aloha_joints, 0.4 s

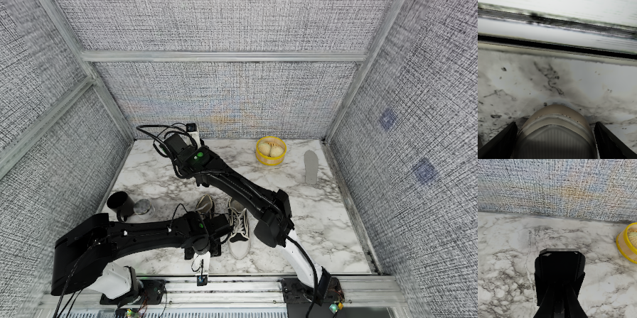R joints 53 133 139 -52 41 32, 428 97 260, 83 4 -55, 6 -100 3, 7. L joints -62 96 53 -49 0 112, 121 73 26, -1 2 -100, -11 99 2, 78. Camera -59 -53 800, 64 -1 -77, -1 -100 0
[-1.082, 1.670, 0.923, -0.853, 0.008, 1.948, 0.86, 0.933, 2.321, 2.418, -0.901, 0.712, 0.564, 0.07]

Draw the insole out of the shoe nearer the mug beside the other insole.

[-1.082, 1.670, 0.923, -0.851, 0.008, 1.948, 0.75, 0.936, 2.313, 2.445, -0.908, 0.718, 0.562, 0.00]
